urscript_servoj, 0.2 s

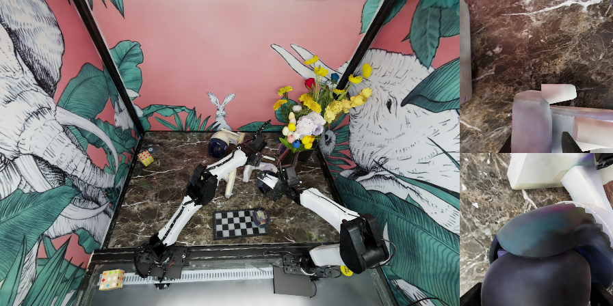R joints 24 81 46 -19 -1 -41, 325 -161 102, 52 24 -82, 80 -48 37, 85. L joints -40 145 133 -48 -12 -23, 481 -70 90, 50 -18 -84, -27 -96 5, 37. Camera -130 53 920, 62 0 -79, 6 -100 4
servoj([0.4121, 1.4144, 0.8013, -0.3358, -0.0230, -0.7230]) # right
rq_move(23) # right
servoj([-0.6915, 2.5257, 2.3298, -0.8405, -0.2018, -0.3993]) # left
rq_move(154) # left

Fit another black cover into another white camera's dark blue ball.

servoj([0.4215, 1.4188, 0.7931, -0.3249, -0.0160, -0.7271]) # right
rq_move(135) # right
servoj([-0.6876, 2.5304, 2.3319, -0.8474, -0.1944, -0.3894]) # left
rq_move(255) # left
